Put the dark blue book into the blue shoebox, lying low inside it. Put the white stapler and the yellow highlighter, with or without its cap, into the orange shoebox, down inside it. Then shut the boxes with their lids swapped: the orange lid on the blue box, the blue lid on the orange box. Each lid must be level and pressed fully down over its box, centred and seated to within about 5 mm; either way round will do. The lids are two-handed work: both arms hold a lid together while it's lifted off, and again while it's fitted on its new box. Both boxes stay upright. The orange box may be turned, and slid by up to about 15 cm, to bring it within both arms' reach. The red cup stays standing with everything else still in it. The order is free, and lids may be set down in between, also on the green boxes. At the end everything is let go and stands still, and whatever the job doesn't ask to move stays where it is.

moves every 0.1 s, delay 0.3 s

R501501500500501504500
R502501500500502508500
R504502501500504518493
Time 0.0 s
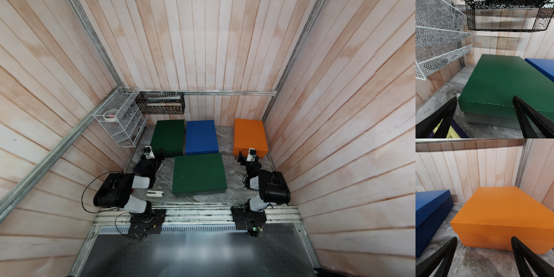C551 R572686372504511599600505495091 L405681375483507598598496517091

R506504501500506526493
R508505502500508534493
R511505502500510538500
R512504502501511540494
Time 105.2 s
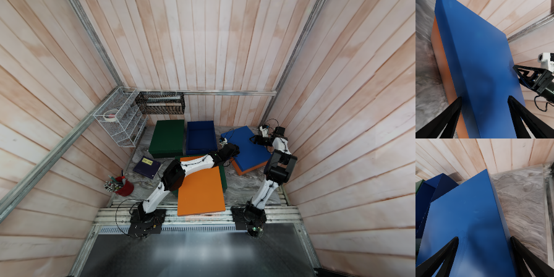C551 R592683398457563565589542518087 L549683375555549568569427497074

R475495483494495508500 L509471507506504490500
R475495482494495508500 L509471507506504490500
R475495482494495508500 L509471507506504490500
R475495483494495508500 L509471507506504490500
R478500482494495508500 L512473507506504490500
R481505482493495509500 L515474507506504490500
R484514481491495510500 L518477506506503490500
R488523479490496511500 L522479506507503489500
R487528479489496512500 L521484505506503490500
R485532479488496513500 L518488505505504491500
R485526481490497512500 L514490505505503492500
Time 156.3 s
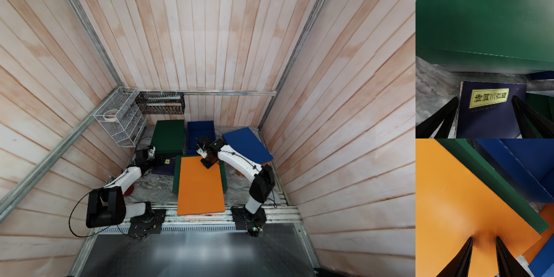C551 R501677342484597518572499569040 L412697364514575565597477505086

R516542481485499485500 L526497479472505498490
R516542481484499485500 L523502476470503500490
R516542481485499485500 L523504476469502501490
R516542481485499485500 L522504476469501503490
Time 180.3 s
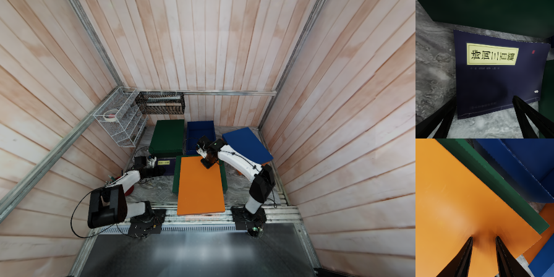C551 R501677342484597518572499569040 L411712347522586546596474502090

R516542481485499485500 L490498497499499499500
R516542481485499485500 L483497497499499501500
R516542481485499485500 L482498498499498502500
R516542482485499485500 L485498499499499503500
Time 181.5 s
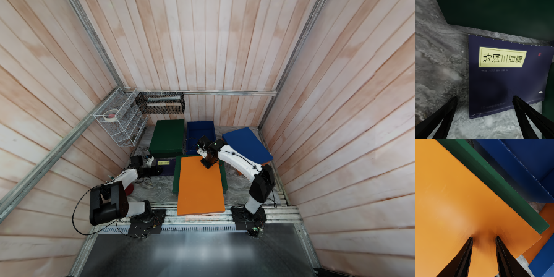C551 R501677342484597518572499569040 L407712348523586545596473503090

R516542481485499485500 L500499516
R516542481484499485500 L500499516
R516542481485499485500 L500499513
R516542481485499485500 L499499510
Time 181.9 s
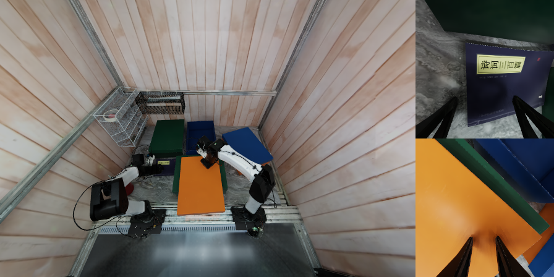C551 R501677342484597518572499569040 L407712351523586545596473503090

R516542481485499485500 L498499508
R516542482485499485500 L498499508
R516542482485499485500 L498499507
R516542481485499485500 L499499506
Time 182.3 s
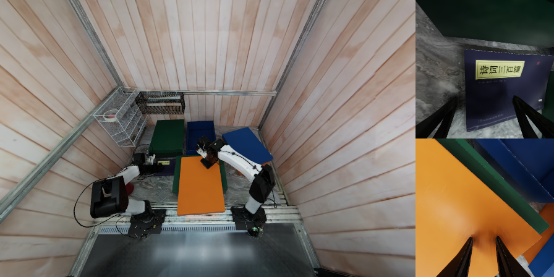C551 R501677342484597518572499569040 L408712353522586545596474503090

R516542481485499485500 L499499504
R516542481484499485500 L499499503
R516542481485499485500 L499499502
R516542481485499485500 L499499502
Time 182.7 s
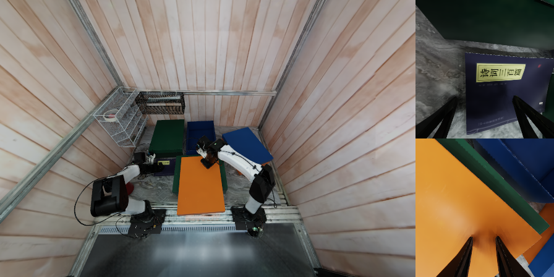C551 R501677342484597518572499569040 L408712354521587545597474504090

R516542481485499485500
R516542481484499485500
R516542481484499485500
R516542481485499485500
R516542481485499485500 L501499502
R516542481485499485500 L502499503
R516542481485499485500 L503499504
R516542481485499485500 L504499504
R516542481485499485500 L504500503
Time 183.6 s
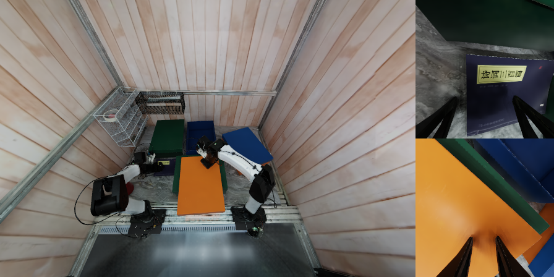C551 R501677342484597518572499569040 L407712355520587546597475504090

R516542481485499485500 L503500503
R516542481485499485500 L505500502
R516542482485499485500 L507500501
R516542481484499485500 L510500500500500498500
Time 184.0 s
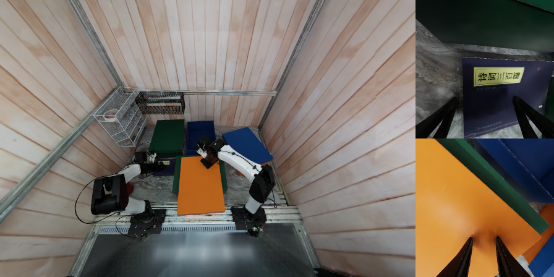C551 R501677342484597518572499569040 L409712356521587546597475504090

R516542481485499485500 L510500499500501497500
R516542481485499485500 L506500499
R516542481485499485500 L508500498500502497500
R516542481485499485500 L512500498500503495500
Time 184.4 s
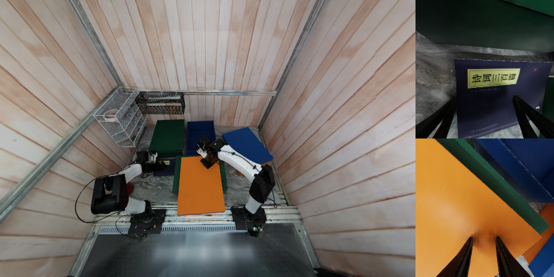C551 R501677342484597518572499569040 L411712356521586546597475504090

R516542481485499485500 L512500497500503495500
R516542481485499485500 L513500497500503495500
R516542481485499485500 L514500496499503494500
R516542481485499485500 L514500496499503494500
R516542481485499485500 L514500496499503494500
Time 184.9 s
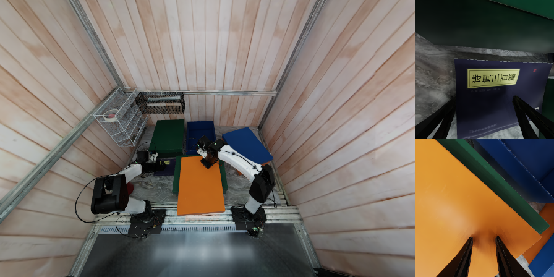C551 R501677342484597518572499569040 L411712356521586546597475503090

R516542481484499485500 L514500496499504494500
R516542481485499485500 L514500496499504494500
R516542481485499485500 L514500496499504494500
R516542481485499485500 L513500496499504495500
R516542481485499485500 L514500496499504495500
R516542482485499485500 L513501496499504495500
R516542481485499485500 L517498497500505493500
R516542481485499485500 L520496499501506492500
R516542481485499485500 L520495498501506492500
R516542481485499485500 L520493498501505492500
R516542481485499485500 L520489497501505492500
R516542481485499485500 L520485496500505492500
R516542481485499485500 L520479495500505492500
R516542481485499485500 L521475493500506492500
R516542481485499485500 L521473492499506492500
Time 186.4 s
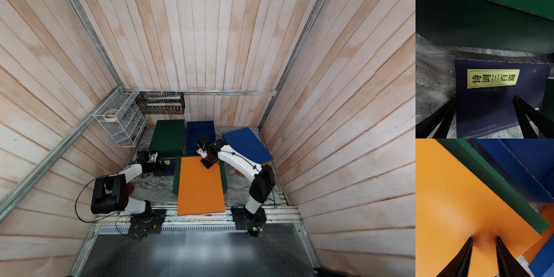C551 R501677342484597518572499569040 L411712357521586546597475504091

R516542481485499485500 L522472491499506492500
R516542481485499485500 L522471491498506492495
R516542481485499485500 L523471490498505493495
R516542482485499485500 L524470489498505494490
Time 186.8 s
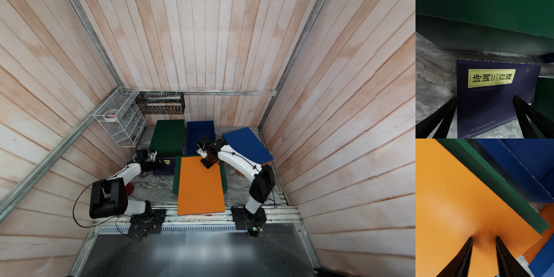C551 R501677342484597518572499569040 L411707356520587546597475504091

R515542481484499485500 L525470489498505495490
R515542481484499485500 L527471488497505495490
R515542482485499485500 L529473488496505495491
R515542482485499485500 L529476488493505495490
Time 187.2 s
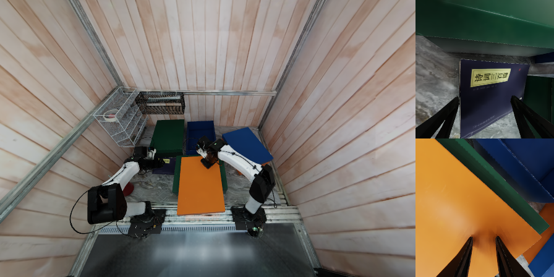C551 R502677342484597518572499569040 L412697356518587546597478505080

R515542482485499486500 L530479488491505495492
R515542482484499486500 L529484487490505495492
R514542482484499486500 L526491487488505495494
R514542482484499486500 L521498487488504495495
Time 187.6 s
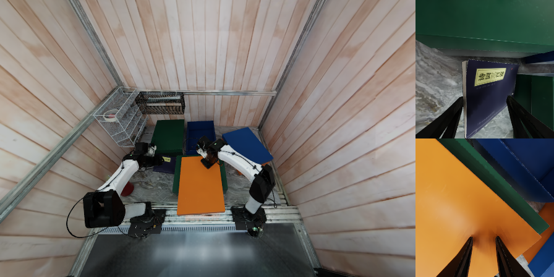C551 R502677342485597518572499569040 L416688356515588545598482504068

R514542482485499486500 L518502487488503495500
R514542482485499486500 L516506487490503495500
R514542482485499486500 L514508487492503495500
R514542482484499486500 L513509487492503495500
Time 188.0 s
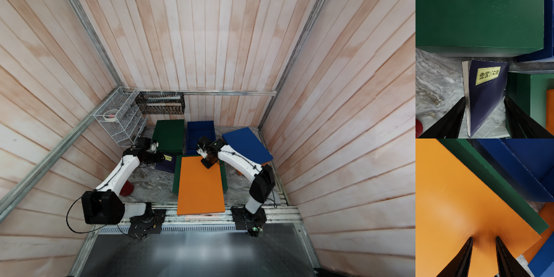C551 R502677342485597518572499569040 L419683356515590541598483503062

R514542482485499486500 L512509487493503495500
R514542482485499486500 L512509487493503495500
R514542482485499486500 L512510487493503495500
R514542482485499486500 L512510487493503495500
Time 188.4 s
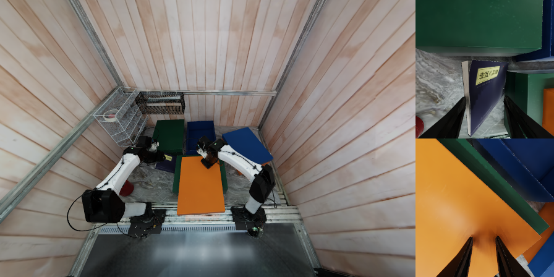C551 R502677342485597518572499569040 L420682356514591540599483503061

R514542482484499486500 L512509487493503495500
R514542482485499486500 L515506487491503496495
R514542482485499486500 L518502487489503497495
R514542482485499486500 L523498488486503497492
R514542482484499486500 L525496489484503498494
R514542482485499486500 L527496490483502499492
R514542482485499486500 L528497490482502500494
R514542482485499486500 L529499490482501501500
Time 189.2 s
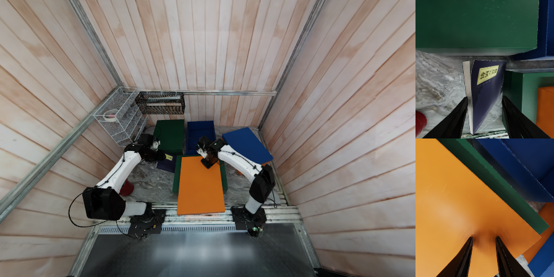C551 R502677342485597518572498569040 L423679356513592536599485502054

R514542482484499486500 L527502489481500502500
R514542482484499486500 L519507488484499502500
R514542482485499486500 L515510488485498502500
R514542482485499486500 L511512488485498503500
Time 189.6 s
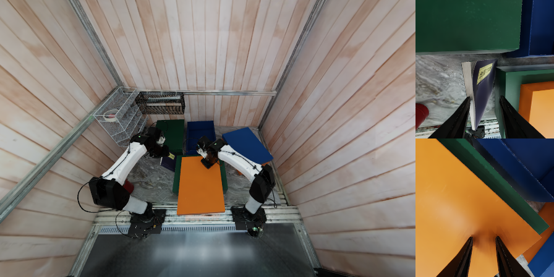C551 R502677342485597518572498569040 L431673358512596527599487501047

R514542482484499486500 L510512489485498504500
R514542482485499486500 L507513488486499504500
R514542482485499486500 L504514488487498504500
R514542482484499486500 L502514488487498504500
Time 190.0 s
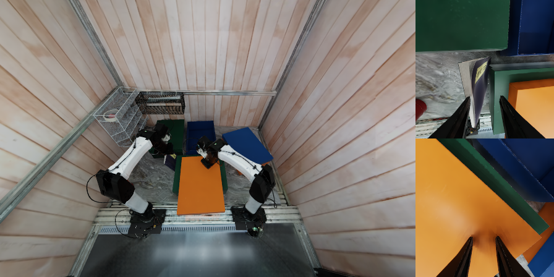C551 R502677342485597518572498569040 L438671359511597520599488501047

R514542482484499486500 L502514490488498504500
R514542482485499486500 L502514490488499504500
R514542482485499486500 L500514490489499504500
R514542482485499486500 L499514490489499504500
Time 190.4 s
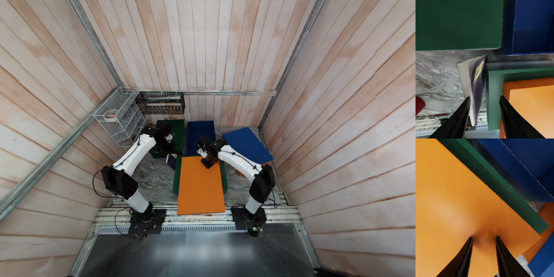C551 R502677342485597518572498569040 L442670359510598516599489502047

R514542482485499486500 L497515490490499503500
R514542482484499486500 L495515490490499503500
R514542482484499486500 L494515490491499503500
R514542482485499486500 L494515490491499503500
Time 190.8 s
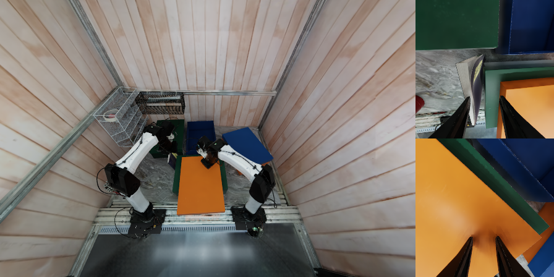C551 R502677342485597518572498569040 L444669359510598514599490502047

R514542482485499486500 L494515490491499503500
R514542482485499486500 L494515490491499503500
R514542482485499486500 L494515490491499503500
R514542482484499486500 L494515490491499503500
R512537484486499487500 L494515490491499503500
R511532486488499489500 L494515490491499503500
R507519490492500493500 L494515490491499503500
R503507494497500496500 L494515490491499503500
R495493494502503500500 L494515490491499503500
R488480495507505503500 L494515490491499503500
R478475492512509506500 L494515490491499503500
R472470494518512509500 L494515490491499503500
R468472498521516511500 L494515490491499503500
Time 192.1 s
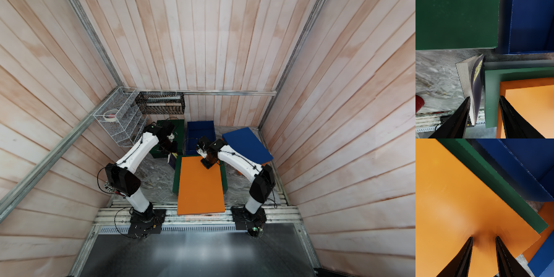C551 R501677340485597519573498569040 L444669359510598514599490502047

R466479501522518512500 L494515490491499503500
R467487503522520511500 L494515490491499503500
R467490505522521511500 L494515490491499503500
R466488506524521512500 L494515490491499503500
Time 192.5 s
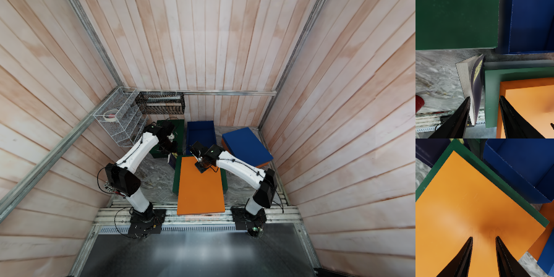C551 R492670336480592533577494564040 L444669359510598514599490502047

R465487508524522512500 L494515490491499503500
R464491507524522511500 L494515490491499503500
R464493507523522511500 L494515490491499503500
R461490508524521512500 L494515490491499503500
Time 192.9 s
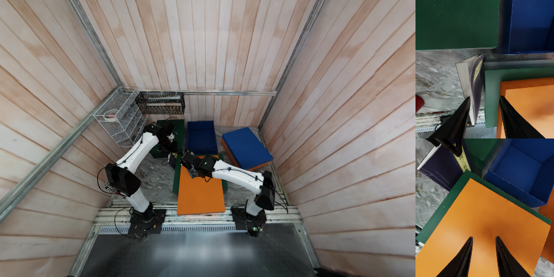C551 R481667332477582553585490552040 L444669359510598514599490502047

R459486509525521514500 L494515490491499503500
R457489511526521515500 L494515490491499503500
R456495511525520514500 L494515490491499503500
R467497511520517511500 L494515490491499503500
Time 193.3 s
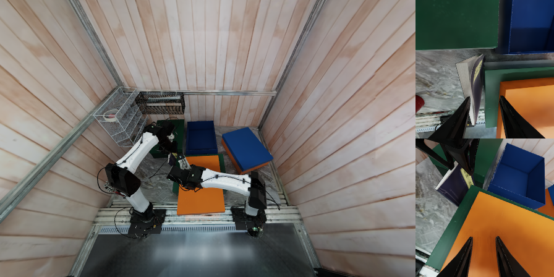C551 R470668330481569570592487537040 L444669359510598514599490502047

R469498511519515510500 L494515490491499503500
R472497511518514509500 L494515490491499503500
R479495509514511508500 L494515490491499503500
R489497506510508505500 L494515490491499503500
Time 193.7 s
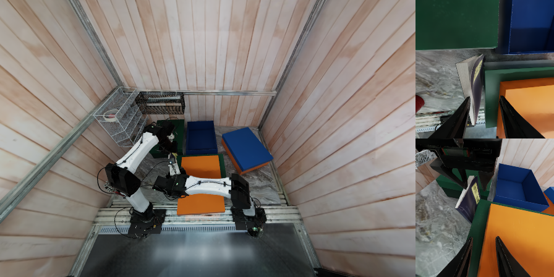C551 R456669332487551585598491520040 L444669359510598514599490502047

R498497505507505502500 L494515490491499503500
R499495505506504502500 L494515490491499503500
R499496505505503501500 L494515490491499503500
R499497504505503501500 L494515490491499503500
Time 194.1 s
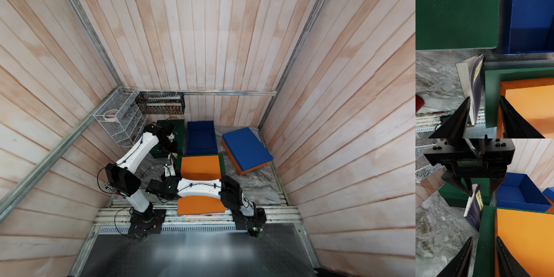C551 R451669333490544589599495514040 L444669359510598514599490502047

R498499503504503500500 L494515490491499503500
R498500502502502500500 L494515490491499503500
R498503501 L494515490491499503500
R501503500 L494515490491499503500
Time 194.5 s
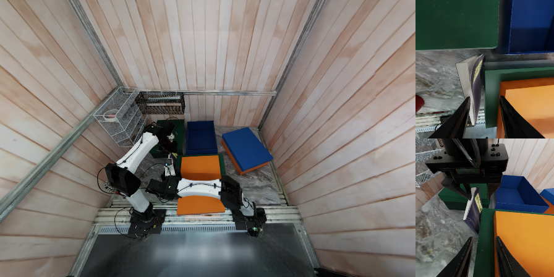C551 R451667334492540591599496511040 L444669359510598514599490502047

R501502500 L494515490491499503500
R501502500 L494515490491499503500
R501502500 L494515490491499503500
R501502500 L494515490491499503500
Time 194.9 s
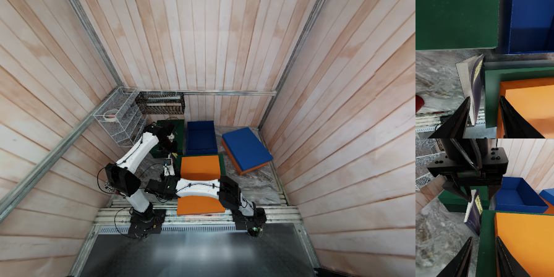C551 R450667334492539592599496510040 L444669359510598514599490502047

L494515490491499503500
L494515490491499503500
L494515490491499503500
R494503503500496500495 L494515490491499503500
R487506506501493501495 L494515490491499503500
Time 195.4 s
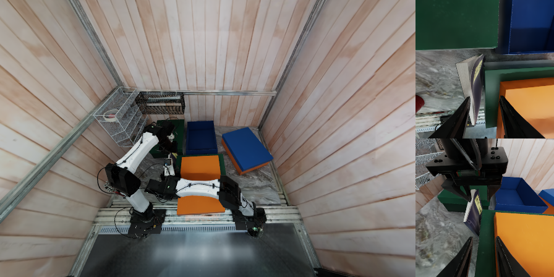C551 R451668334493539592599496510040 L444669359510598514599490502047

R478510512502489503492 L494515490491499503500
R472509514501486505495 L494515490491499503500
R474501515501487507500 L494515490491499503500
R478496516500490508500 L494515490491499503500
R481495515500492507500 L494515490491499503500
